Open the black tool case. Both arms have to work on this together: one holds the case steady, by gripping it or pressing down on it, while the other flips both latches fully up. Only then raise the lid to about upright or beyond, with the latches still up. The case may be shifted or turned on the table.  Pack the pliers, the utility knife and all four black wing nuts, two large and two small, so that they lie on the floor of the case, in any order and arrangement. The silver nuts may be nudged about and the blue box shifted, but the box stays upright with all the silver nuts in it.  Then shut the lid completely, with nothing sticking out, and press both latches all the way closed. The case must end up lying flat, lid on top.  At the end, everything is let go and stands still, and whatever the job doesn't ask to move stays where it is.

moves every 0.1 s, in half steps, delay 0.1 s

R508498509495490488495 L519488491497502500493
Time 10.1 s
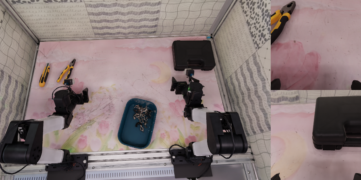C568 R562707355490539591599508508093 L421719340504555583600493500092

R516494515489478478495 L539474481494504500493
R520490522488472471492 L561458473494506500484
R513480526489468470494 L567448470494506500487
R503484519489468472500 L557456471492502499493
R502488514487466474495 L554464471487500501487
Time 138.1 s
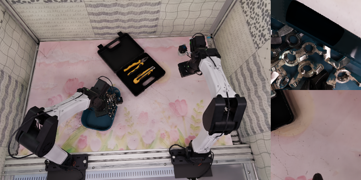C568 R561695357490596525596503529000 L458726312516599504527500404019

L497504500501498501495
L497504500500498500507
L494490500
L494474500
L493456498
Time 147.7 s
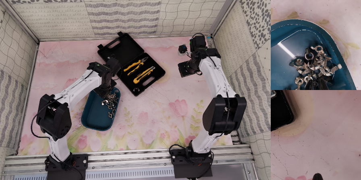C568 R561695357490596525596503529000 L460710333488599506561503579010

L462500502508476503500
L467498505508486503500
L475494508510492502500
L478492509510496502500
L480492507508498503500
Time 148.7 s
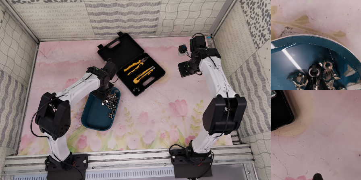C568 R561695357490596525596503529000 L457718333487599506553501585010

L481484503504500504500
L482482500504500504500
L482480500504500504500
L482482500502500506500
L483480502
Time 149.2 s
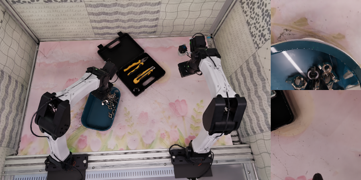C568 R561695357490596525596503529000 L456719334487599507552501585010

L486482499
L492484499
L496488498
L499496499
hold
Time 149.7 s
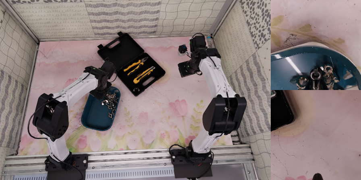C568 R561695357490596525596503529000 L454716334485599508552501585010

hold
hold
L503500503
L503500503
L503500503
L503500503
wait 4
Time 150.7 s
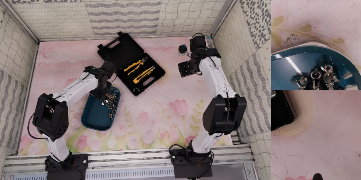C568 R561695357490596525596503529000 L454716334485599508553501585010

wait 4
L501508499500504500500
L500512497500506500500
L502518496500510500500
L500524494500512500500
L498532491500508500500
L498534494
L499536499
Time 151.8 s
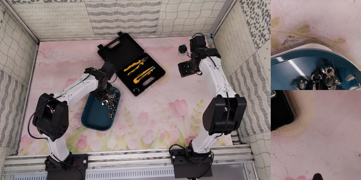C568 R561695357490596525596503529000 L454719333485599509556501583010

L500536500
L499532499
L497526497
L496522496496502501495
L495520494496502501495
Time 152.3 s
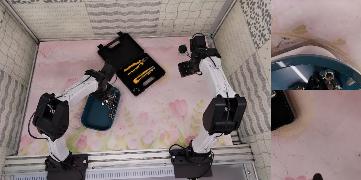C568 R561695357490596525596503529000 L454721334487598511557498582006

L496520493496500501495
L496522493
L498520491
L498520491
L499504487494500502507
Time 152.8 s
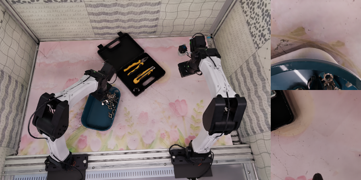C568 R561695357490596525596503529000 L454722334486598511557499582000

L502480490
L504460489
L505442490
L509416495
L509396495
